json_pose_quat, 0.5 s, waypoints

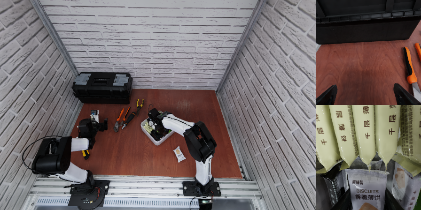R 298 -72 36, 8 8 -99, 66 -75 -1, 43. L 394 337 74, 90 4 -43, 0 -100 -9, 89. Camera -114 -57 900, 61 0 -79, 1 -100 1
{"right": {"position": [0.298, -0.072, 0.036], "rotation": [0.023, -0.935, -0.351, -0.051], "gripper": 0.043}, "left": {"position": [0.394, 0.337, 0.074], "rotation": [0.040, -0.845, 0.024, -0.533], "gripper": 0.089}}

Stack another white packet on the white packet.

{"right": {"position": [0.292, -0.079, 0.117], "rotation": [0.025, -0.934, -0.351, -0.058], "gripper": 0.041}, "left": {"position": [0.394, 0.336, 0.075]}}
